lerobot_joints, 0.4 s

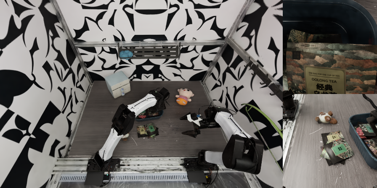R joints -13 75 48 -81 -66 -110, 183 -189 185, 7 91 -40, 100 -8 0, 86. L joints -46 132 117 -60 -7 -54, 368 -46 86, 27 -8 -96, 14 -98 12, 80. Camera -124 71 883, 63 -1 -78, -1 -100 0
{"right_j1.pos": -12.9, "right_j2.pos": 74.8, "right_j3.pos": 48.2, "right_j4.pos": -81.3, "right_j5.pos": -65.5, "right_j6.pos": -109.9, "right_grip.pos": 98, "left_j1.pos": -46.0, "left_j2.pos": 131.5, "left_j3.pos": 117.1, "left_j4.pos": -60.2, "left_j5.pos": -7.3, "left_j6.pos": -53.8, "left_grip.pos": 91}

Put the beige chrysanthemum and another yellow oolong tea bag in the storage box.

{"right_j1.pos": -12.9, "right_j2.pos": 74.8, "right_j3.pos": 48.2, "right_j4.pos": -81.3, "right_j5.pos": -65.5, "right_j6.pos": -109.9, "right_grip.pos": 100, "left_j1.pos": -46.0, "left_j2.pos": 131.0, "left_j3.pos": 116.8, "left_j4.pos": -59.9, "left_j5.pos": -7.2, "left_j6.pos": -53.7, "left_grip.pos": 90}
